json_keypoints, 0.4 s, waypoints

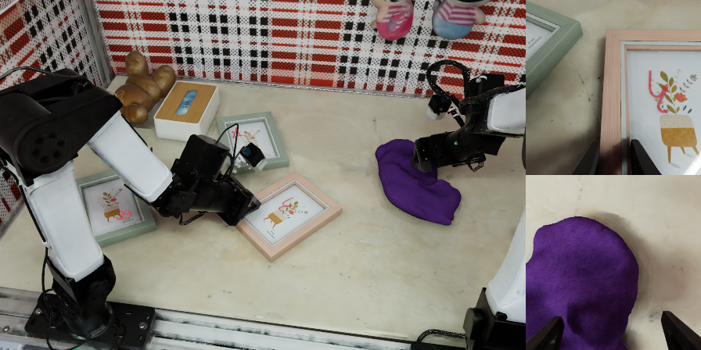R 438 -286 58, 50 22 -84, 38 -92 -1, 85. L 292 88 24, 56 -50 -66, -67 -75 0, 24. Camera -307 -22 694, 71 10 -70, 14 -99 0
{"right": {"points": [378.2, -311.9, 158.5, 418.0, -237.4, 58.3, 458.1, -334.8, 57.2]}, "left": {"points": [224.9, 148.7, 103.5, 277.4, 72.1, 24.5, 306.7, 104.9, 24.3]}}

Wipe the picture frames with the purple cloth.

{"right": {"points": [380.1, -310.8, 156.7, 420.0, -236.5, 56.4, 459.7, -333.6, 55.2]}, "left": {"points": [225.6, 148.7, 110.5, 285.3, 81.6, 30.3, 298.6, 96.5, 30.2]}}
